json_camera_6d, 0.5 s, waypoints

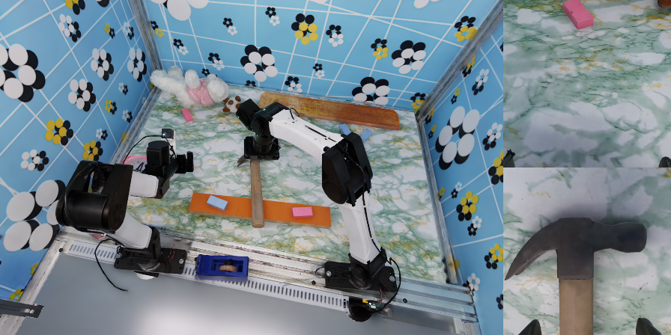R 27 -34 933, -5 38 92, 100 1 5, 65. L -260 -45 966, 5 -41 91, 100 2 -4, 91. Camera 851, 2 -54 -84
{"right": {"position": [0.027, -0.034, 0.933], "rotation": [-0.014, -0.924, 0.381, 0.998, 0.008, 0.055], "gripper": 0.065}, "left": {"position": [-0.260, -0.045, 0.966], "rotation": [0.002, -0.913, -0.407, 0.999, 0.022, -0.045], "gripper": 0.091}}

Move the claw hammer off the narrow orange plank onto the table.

{"right": {"position": [0.016, -0.015, 0.938], "rotation": [-0.024, -0.902, 0.432, 0.999, -0.010, 0.035], "gripper": 0.065}, "left": {"position": [-0.260, -0.045, 0.966], "rotation": [0.002, -0.913, -0.407, 0.999, 0.022, -0.045], "gripper": 0.091}}
